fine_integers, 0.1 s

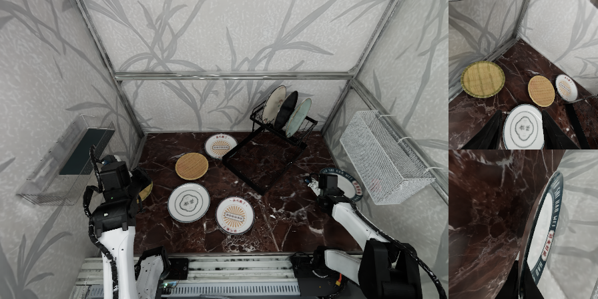R 270 -420 91, 47 -59 -66, 44 -49 75, 5. L 247 368 300, 80 20 -56, 47 -79 39, 47. Camera -120 65 883, 64 0 -77, -1 -100 0
27045,-42028,9144,21722,8047,3262,489,24651,36811,30002,25015,9657,14070,4750

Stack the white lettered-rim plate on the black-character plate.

27603,-42137,9819,21563,7776,3521,0,24654,36818,30029,25013,9654,14081,4740
